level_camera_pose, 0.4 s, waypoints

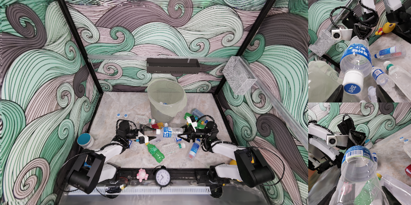R 166 702 349, -100 0 2, 2 51 86, 59. L 18 701 342, 100 3 5, 1 71 -70, 48. Camera 913, 2 77 64, 100 -2 0
R542676337400500502502551586059 L504675336600503505501571430048

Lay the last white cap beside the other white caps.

R541675336400500499499551586018 L503674335600504503500571430060
